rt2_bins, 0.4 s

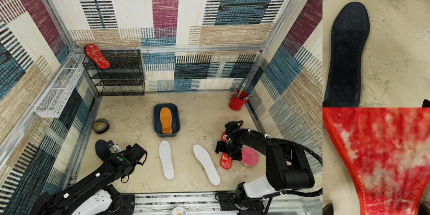R 227 -296 14, 0 1 -100, -39 -92 -1, 86. L 201 284 105, 55 42 -72, 66 -74 8, 89. Camera -94 58 866, 63 1 -78, -2 -100 -2

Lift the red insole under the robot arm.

0 140 119 128 130 132 124 18 128 128 128 128 128 128 8
